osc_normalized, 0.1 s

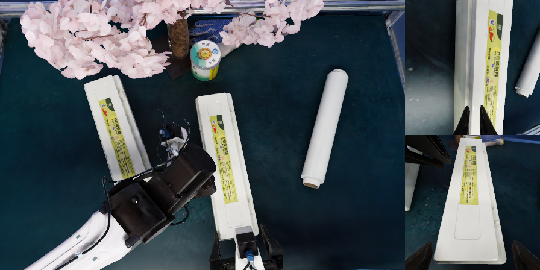R 142 -76 97, 86 9 -51, 13 -99 4, 92. L 275 -3 122, 41 -40 -82, 14 -86 49, 13. Camera 151 3 769, 30 -1 -95, -3 -100 0

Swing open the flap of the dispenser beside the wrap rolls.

[0.006, -0.002, -0.011, 0.000, 0.000, 0.000, -0.91, 0.005, 0.022, 0.000, -0.046, -0.017, 0.009, 1.00]
